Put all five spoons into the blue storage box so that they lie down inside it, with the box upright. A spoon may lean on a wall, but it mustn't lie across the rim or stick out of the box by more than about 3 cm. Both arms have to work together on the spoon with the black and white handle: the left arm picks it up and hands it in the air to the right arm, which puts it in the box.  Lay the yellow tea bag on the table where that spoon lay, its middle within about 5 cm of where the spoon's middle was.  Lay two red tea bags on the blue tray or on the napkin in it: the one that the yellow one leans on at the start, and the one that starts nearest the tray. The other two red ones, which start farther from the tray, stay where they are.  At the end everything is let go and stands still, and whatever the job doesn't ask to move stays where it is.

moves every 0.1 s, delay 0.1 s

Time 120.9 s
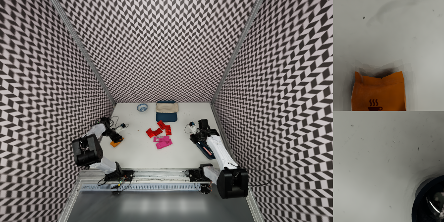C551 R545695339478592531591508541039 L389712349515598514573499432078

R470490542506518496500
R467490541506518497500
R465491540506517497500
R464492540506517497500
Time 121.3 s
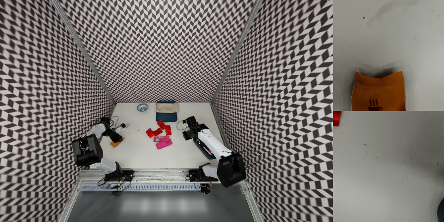C551 R533696345484595528594506533039 L389712349515598514573499432078

R463493539506516497500
R462494538506516498500
R461495535505515498500
R461498533504515498500
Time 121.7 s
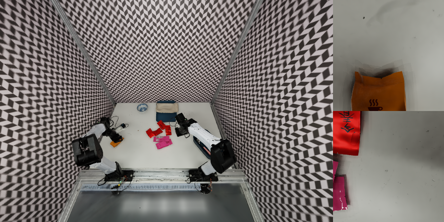C551 R520697352489596527597504525039 L389712349515598514573499432078

R462501532504514498500
R465503530504513497500
R475502525504511498500
R482506523505510498500
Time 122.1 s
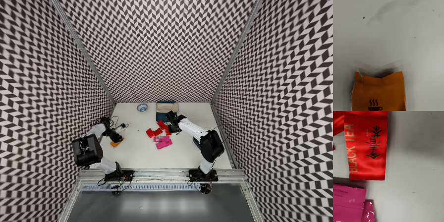C551 R508699358492596525598503517039 L389712349515598514573499432078

R488509520506508498500
R489512521506507498500
R488511521507505498500
R487508522507505499500
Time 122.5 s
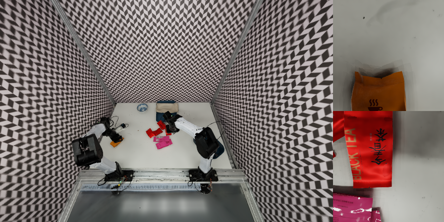C551 R505704359496598522599501513039 L389712349515598514573499432078

R487504523509504500500
R487503523509504501500
R487503522509504500500
R487505522508504500500
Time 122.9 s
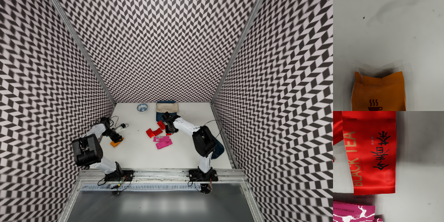C551 R504706360496598522599501512039 L389712349515598514573499432078

R488504521508504500500
R490501521509503500500
R491498520509503500500
R491497519509503500500
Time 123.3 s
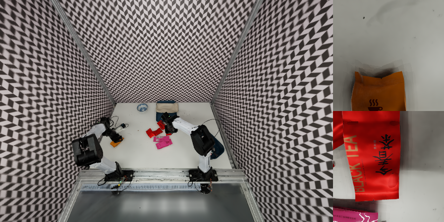C551 R503708361497598521599501511039 L389712349515598514573499432078

R492498518508503500500
R492498518508503500500
R492498518508503500500
R492498518508503500500
R492498518508503500500
R493498516507502500500
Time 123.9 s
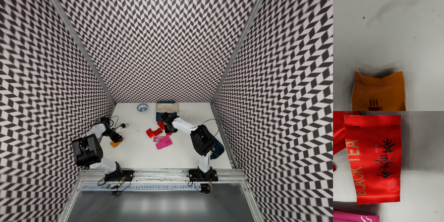C551 R502708362497597523599501510039 L389712349515598514573499432078

R496498511506502499500
R499498506503501499500
R500499504
R500499503
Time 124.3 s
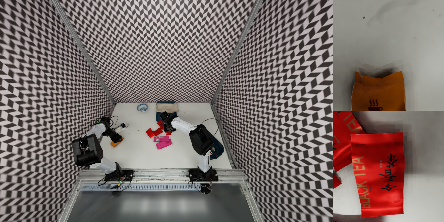C551 R501707365497596528600500509039 L389712349515598514573499432078

R500500502
hold
hold
R500503501501500500527
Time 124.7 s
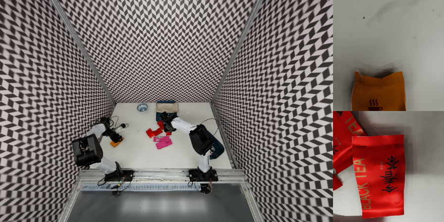C551 R501707365497596528600500509039 L389712349515598514573499432078

R500506501501500500527
R500508501501499500514
R500511500
R501515498
